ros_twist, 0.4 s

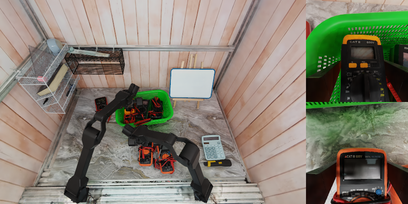R 277 -26 31, 34 -15 -93, -5 -99 14, 77. L 531 100 75, 50 12 -86, 16 -99 -5, 78. Camera -116 -59 907, 63 -1 -78, -1 -100 0

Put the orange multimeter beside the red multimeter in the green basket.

right_twist: {linear: {x: 0.000, y: 0.002, z: 0.002}, angular: {x: 0.00, y: 0.00, z: -0.01}}
right_gripper: {position: 0.036}
left_twist: {linear: {x: -0.005, y: -0.002, z: 0.022}, angular: {x: 0.00, y: -0.01, z: 0.02}}
left_gripper: {position: 0.079}
